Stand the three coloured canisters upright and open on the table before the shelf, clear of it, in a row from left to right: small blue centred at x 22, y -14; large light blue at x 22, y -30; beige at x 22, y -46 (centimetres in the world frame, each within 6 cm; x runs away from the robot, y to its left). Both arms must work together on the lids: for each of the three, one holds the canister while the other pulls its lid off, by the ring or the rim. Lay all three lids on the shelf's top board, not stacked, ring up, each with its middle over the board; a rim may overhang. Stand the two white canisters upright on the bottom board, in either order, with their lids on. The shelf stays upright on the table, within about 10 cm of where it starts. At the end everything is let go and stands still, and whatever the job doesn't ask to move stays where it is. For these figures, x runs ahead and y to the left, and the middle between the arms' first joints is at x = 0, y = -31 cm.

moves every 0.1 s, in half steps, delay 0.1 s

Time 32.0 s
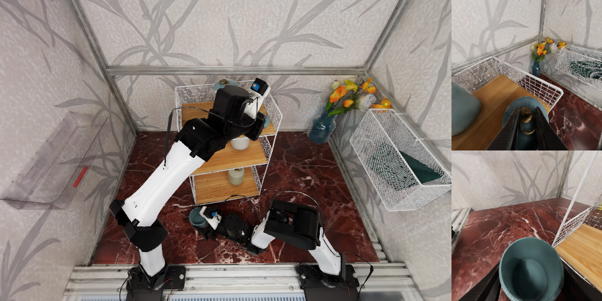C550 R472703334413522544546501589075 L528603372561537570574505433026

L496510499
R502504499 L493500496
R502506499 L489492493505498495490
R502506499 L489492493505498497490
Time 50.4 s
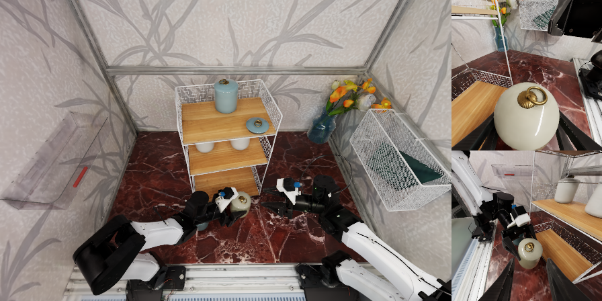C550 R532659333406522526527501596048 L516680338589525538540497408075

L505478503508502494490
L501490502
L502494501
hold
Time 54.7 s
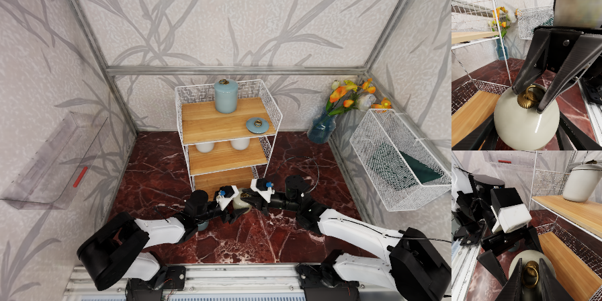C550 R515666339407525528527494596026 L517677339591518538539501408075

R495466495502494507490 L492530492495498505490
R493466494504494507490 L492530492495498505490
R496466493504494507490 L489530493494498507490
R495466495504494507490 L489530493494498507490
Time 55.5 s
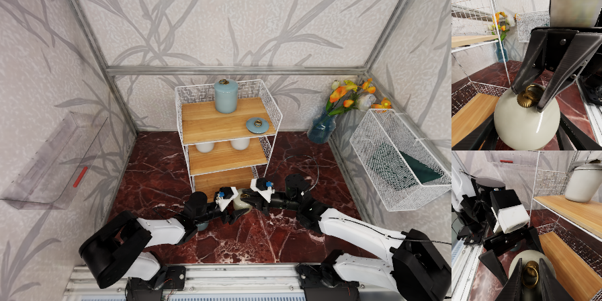C550 R515666338407526525525495597025 L517677338592515537538502407075

R497472503506500508490 L494530498492498508490
R497472503507500506490 L494530498492498508490
R497474503509500506490 L494530500491498510490
R497474503509500506490 L494528500492498508490
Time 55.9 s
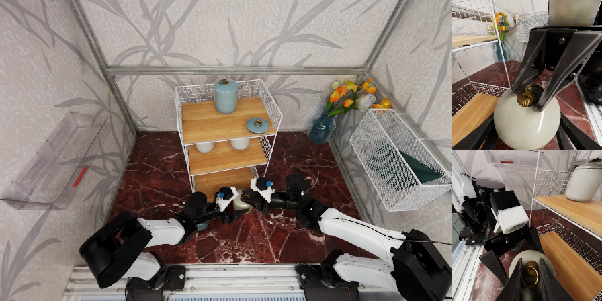C550 R514663338406524525525495597025 L517679338591518537538500407075

R499490504 L498512501495498505490
R501534502494502492490 L509468506508500492490
R500538500492502492490 L511462505511502490490
R502536501492502492490 L511462505511502490490
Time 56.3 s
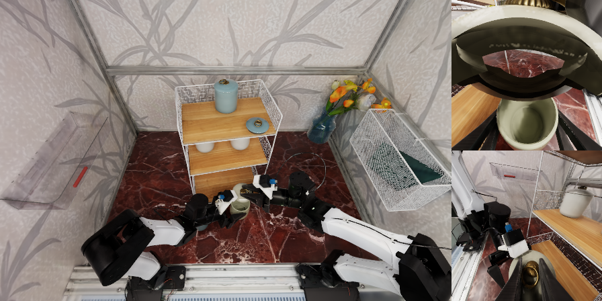C550 R514657338405518527525491596025 L515686338589526538540497409075

R502534499492502492490 L511462505511502490490
R504532499491502494490 L511462505509502490490
R504530499493502494490 L507466504509502490490
R504524499495502495490 L505472503508502492490
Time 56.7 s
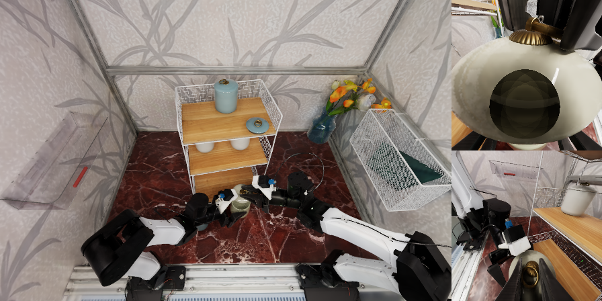C550 R514660338406520526525492597025 L516683339589524539540498408075

R504512501 L504482499505502495490
R501504502 L502490499
L502494499
hold
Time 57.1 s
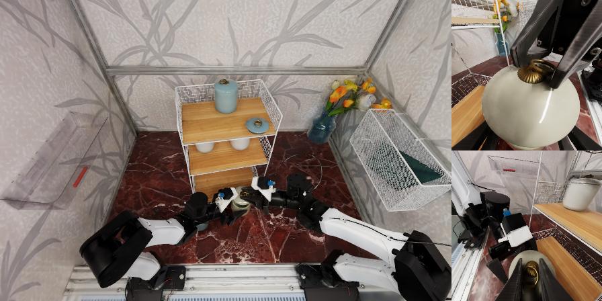C550 R514662338406521526525493597025 L516681339590521539540499408075

hold
hold
hold
hold
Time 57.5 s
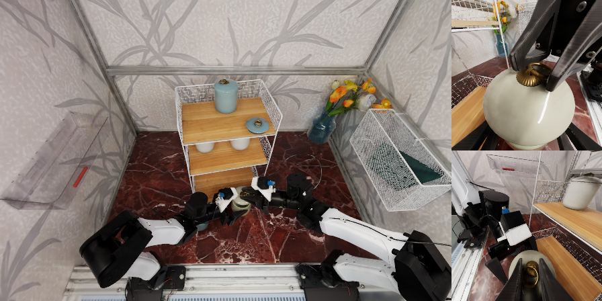C550 R514662338406522526525494597025 L516681339590521539539500408075

R527492493
R556488484
R574470478 L496510499
R579454475500500500490 L495516497
R568456470498498499490 L493524494
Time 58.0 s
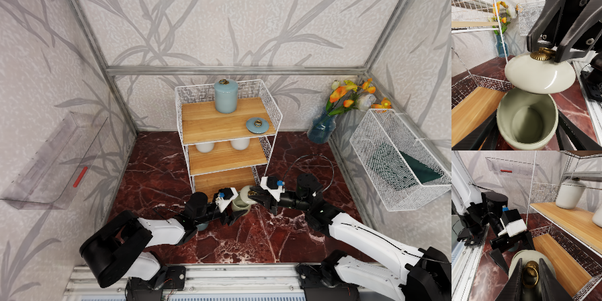C550 R524657337407520531529491595025 L516680339590520539539500408075

R535444478494502498490 L492534492
R505426489494504498490 L490542489495500503490
R487410501496508499490 L491546487495500505490
R488430505496510501490 L492538490495500503490
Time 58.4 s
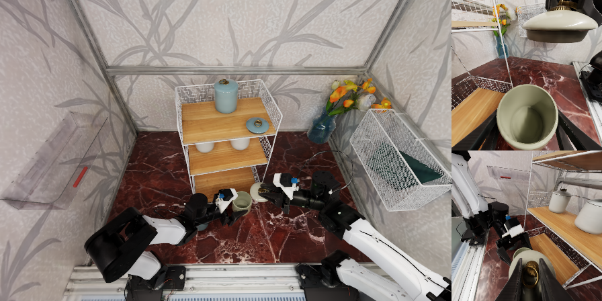C550 R528647335408521533531491595025 L516682339590519538539501408075

R491438512494516500490 L503534490
R489438518492520498490 L513532489495496503490
R484418521494522498490 L523536490495496503490
R489426520498520501490 L518530494495494503490
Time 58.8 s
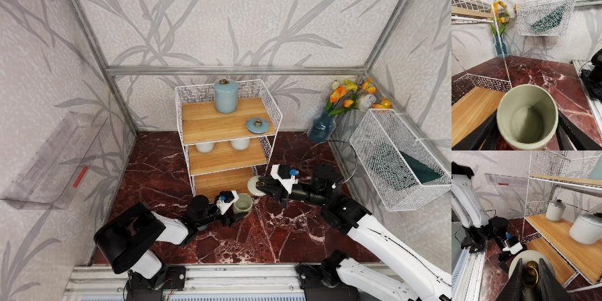C550 R524637336410522537536491593025 L519686337591519537537501407075

R493428521496520501490 L517524505496490501490
R492432523494522500490 L522516510498488499490
R486416523494524500490 L533516509498490499490
R492428516497520503490 L523518508496490499490
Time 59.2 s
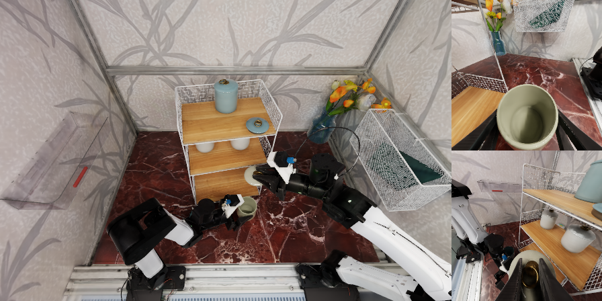C550 R521625339413523544543492590025 L524688336591520537538501407075

R495428517497522503490 L523518508496490501490
R494428521496522501490 L527518509496488501490
R488414524498524501490 L535520507496488501490
R493426519499520502490 L527520507496490501490
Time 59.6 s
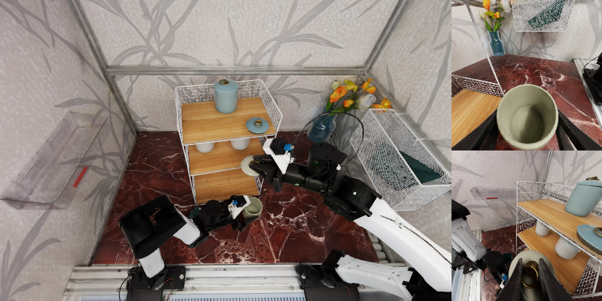C550 R518614341417523550550492586025 L530689336590520538539502408075

R492434523498520501490 L523524508494488500490
R484436529496522501490 L527524509494488500490
R472424534498522501490 L535524507496488501490
R483440526499518504490 L525520507496490501490
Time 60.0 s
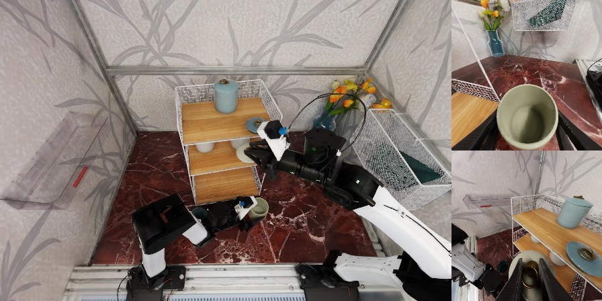C550 R513603344421523556556491582025 L536691336590520540540501408075

R478460536499516504490 L523522508496488501490
R468476545497514503490 L525524509495488503490
R446474556499510504490 L535528507495488503490
R457480545499508504490 L523526506493490502490
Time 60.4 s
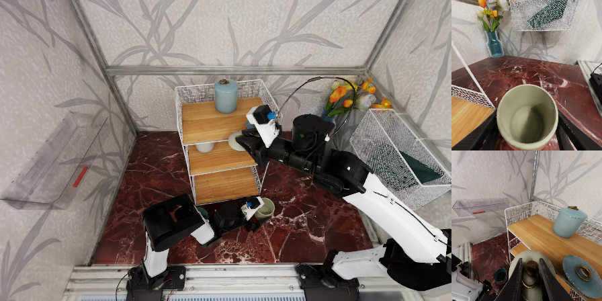C550 R506599351424524561561491579025 L542691336589518541541502409075

R458484543501506504490 L519530507493490504490
R456480542502504507490 L517536506493488504490
R443476551504504509490 L526538505493488504490
R454480542504502509490 L520538503492490506490
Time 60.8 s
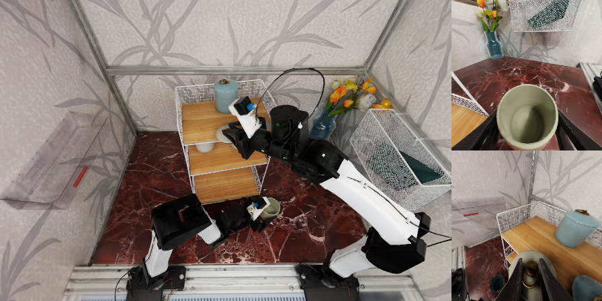C550 R498600359426526562562491578025 L547693336589518543543502410075

R451482545504502509490 L517536505495490505490
R449474547505502512490 L516536508495490505490
R438466554507502514490 L523544506494490507490
R453474544505502512490 L515540504492492506490
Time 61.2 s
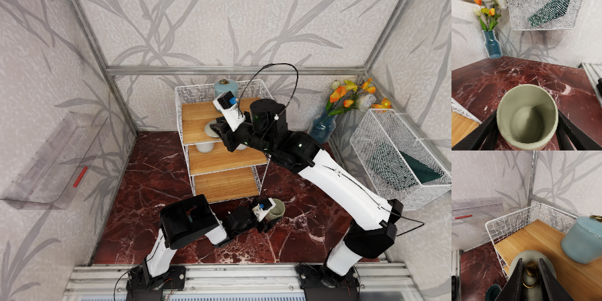C550 R489602366426525562562491578025 L551695337588518544544502410075

R453482544504502509490 L508538502493492504490
R458480541504502509490 L497542503492492506490
R458476541504502509490 L495546505494492507490
R464488536502502507490 L495542503495492505490
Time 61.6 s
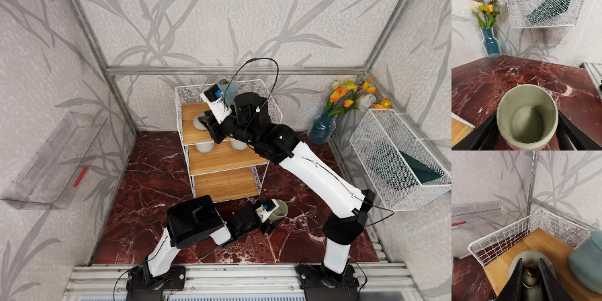C550 R481601373425522562562491578025 L553698337588519544545501411075

R474496528 L497532503495492503490
R485506519 L497526503496492501490
R493508511497502503490 L497526503496494501490
R498508508 L495528503496494501490
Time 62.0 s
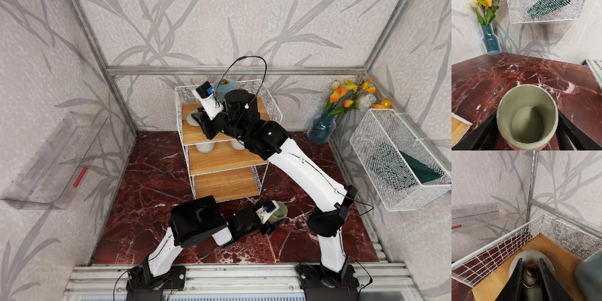C550 R477603376425523562562491578025 L554700337587520545545501411075

R498510508 L493530502495494503490
R498508508 L493530502495494503490
R503496505502502507490 L493528502496494501490
R506500502 L493528502496494501490
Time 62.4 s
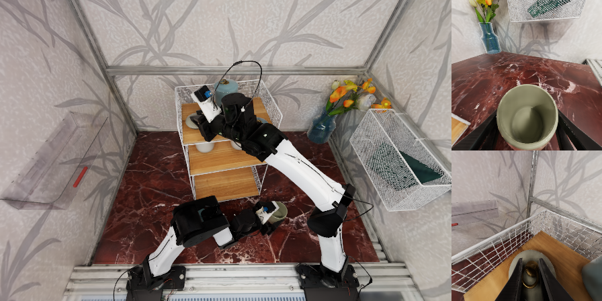C550 R476606377425523562562492578025 L554701337587520545545501411075

R506500502 L493526502496494501490
R506500502 L493522502495494503490
R506500502 L493520502496494501490
R506500502 L493518502496494501490
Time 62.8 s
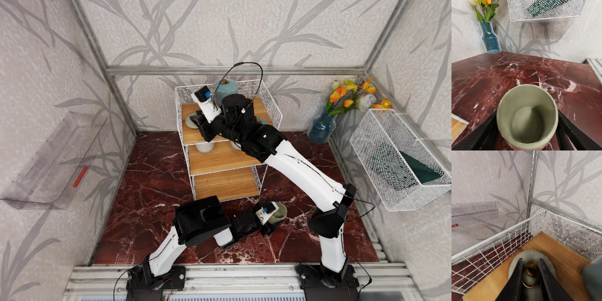C550 R476606377425522562562492578025 L554702337587520545545501411075

R506500502 L493520502495494503490
R506500502 L492520500497494503490
R506500500 L494514500
R504500499 L494510498
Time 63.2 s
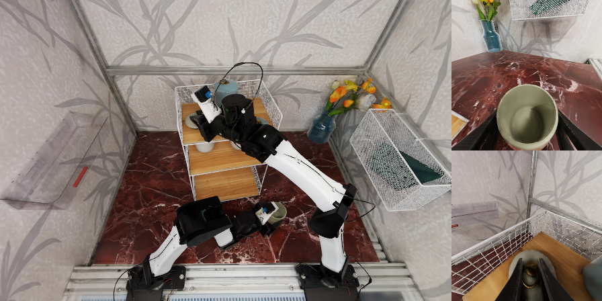C550 R476606377425522562563492578025 L554704337586520546547501412075

R504500499 L496506499
R504500499 L496504499
R502500499 L496504499
L497504497
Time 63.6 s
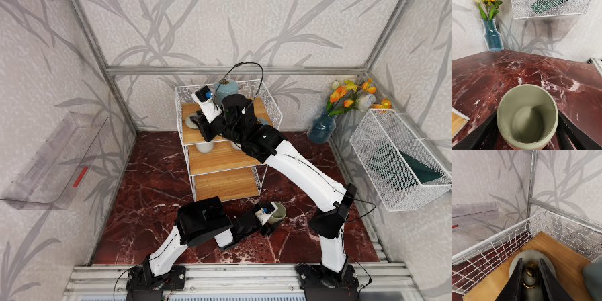C550 R476606377425522563563493578025 L554704337586520547548501412075

L497504497
L497504497
hold
hold
hold
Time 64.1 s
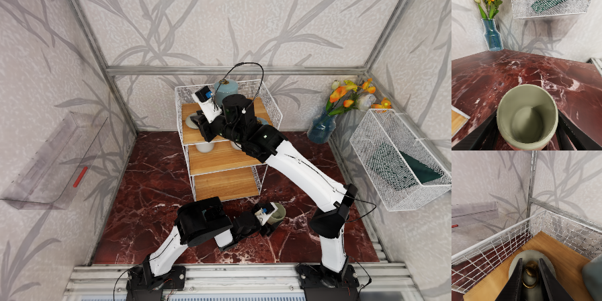C550 R476606377425522563563493578025 L553704337586521547548501412075

R502500501501500498540 L500502500499502502521
R500500500501500498540 L500502500499502502521
R501498498500500500540 L500504500499502502516
R498488499503500503517 L498510499
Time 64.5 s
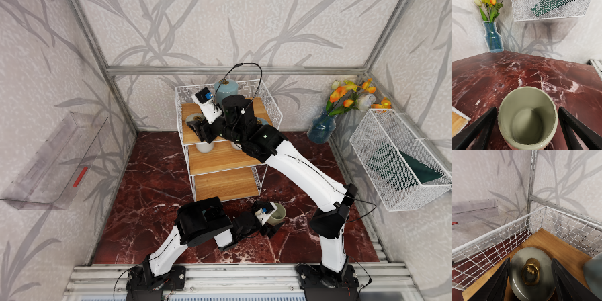C550 R476608377426525562563493578068 L553703337586519547548500412094

R498484501503500505512 L498512499
R499484502503500505500 L498512499
R499484502503498505500 L498512499
R498490501 L498510499
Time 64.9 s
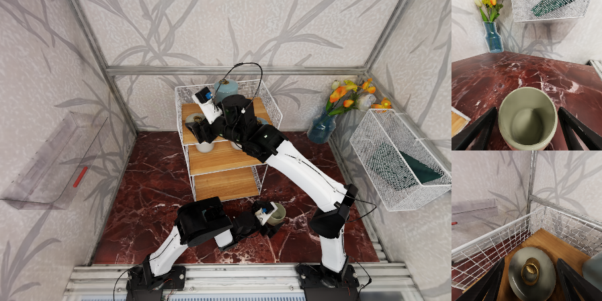C550 R477607377426525562563493577079 L553703337586519547548500412094

R496492501 L501510498
R494494498 L486484490
R496494499 L473458485
R496500501 L458432481
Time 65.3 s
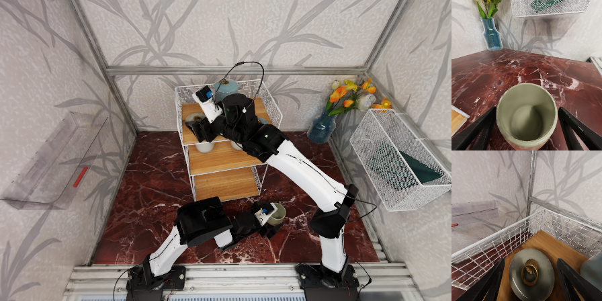C550 R477606377426523563563493577079 L551704336585523546548501412094

R496504501 L454412480
R496504499 L452416479
R496506501 L441436482500498500500
R498506501 L433452487497496503500
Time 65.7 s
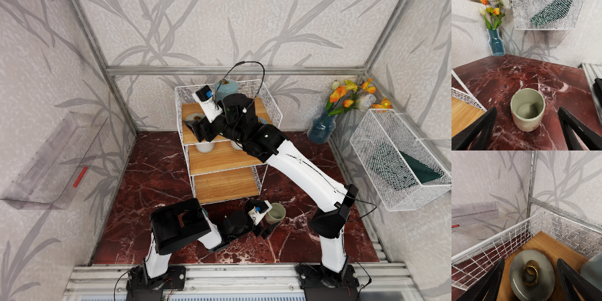C550 R476606377425522562563493578079 L543689332586519547548500412094

R498506501 L426460489497496505500
R498506501 L422464492497496505500
R498506501 L419464495497494505500
R499506502 L419470493496496507500
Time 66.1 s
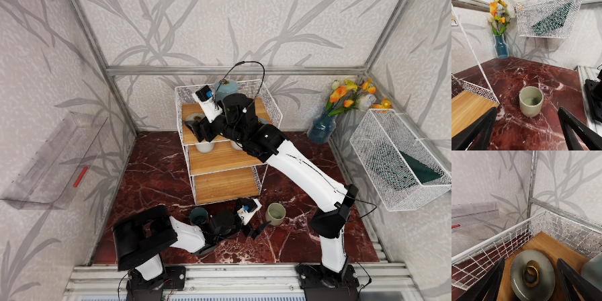C550 R476605377425522562562493578079 L531680330585519548549500413094

R499506502 L420472491496496509500
R498506501 L420476491496496509500
R498506501 L420482489495498511500
R508482494 L426492491492498514500
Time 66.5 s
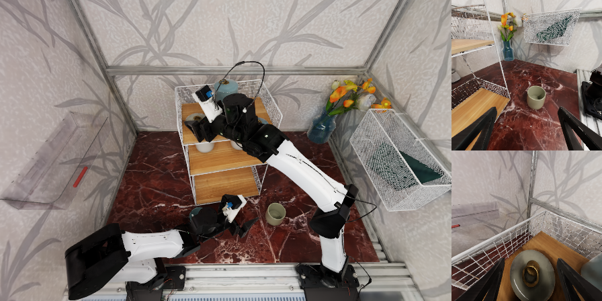C550 R476605377425522562562493578079 L518670329584517551552500415094

R519456484 L432500491492500516500
R542458466 L445512488492500516500
R561478448 L454516488492500514500
R574504437496502493500 L459516489492502514500
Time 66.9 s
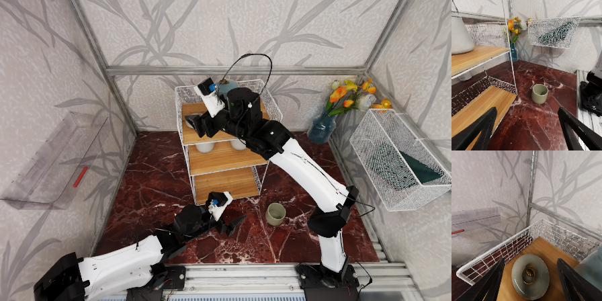C550 R480601374425522562562493578079 L509666328583519552553500415094

R564486446 L469516494495502511500
R566462447505502505500 L470508494496500509500
R569460448507502506500 L471500492496502507500
R578476440 L465490493498500506500
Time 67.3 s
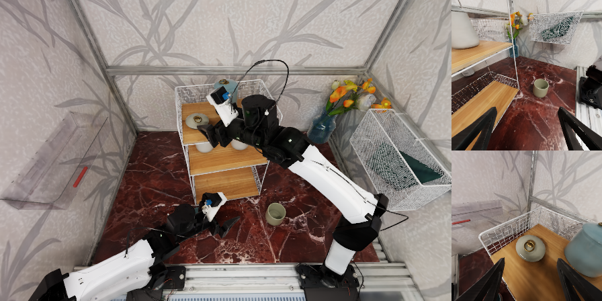C550 R489601366425525562562493578079 L504667328582524552554499416094

R565478451 L472486495
R561480448507504506500 L475482493
R558490443508508508500 L472476495
R565504432506512508500 L466470497499500502500
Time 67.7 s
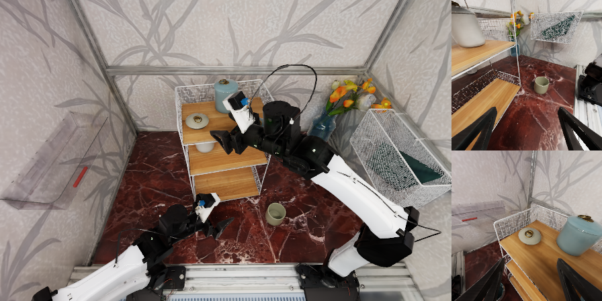C550 R499600357425523562562493578079 L498666327581525553555499416094

R553492446506512510500 L476472496
R544492450514522518500 L463462492501502502500
R534510449518532525500 L447460490
R523522460515530521500 L451462491
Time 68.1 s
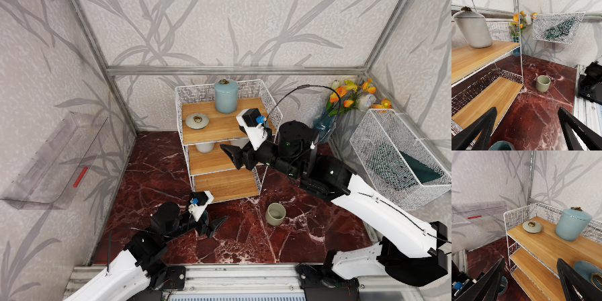C550 R504604346427517566566492575079 L491662328579526555557499418094

R516516479518538525500 L457464483499504502500
R510508492524546533500 L462474478497508505500
R503528503526552534500 L452470477497506503500
R493536511528554534500 L450462479499506502500
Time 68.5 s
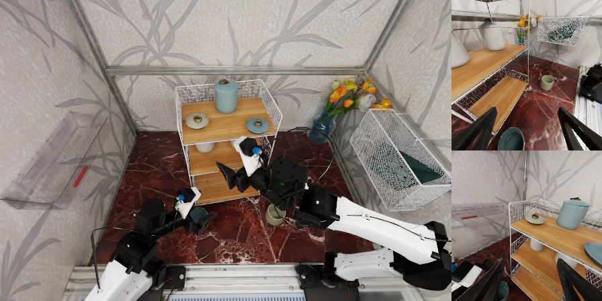C550 R500614340435506576575492565079 L482656328577526558560499420094

R506510524523546531500 L472472474499510502500
R504512534522544526500 L481476470499514502500
R499512535523542524500 L481476470499516502500
R491524533521540522500 L471470478502510501500
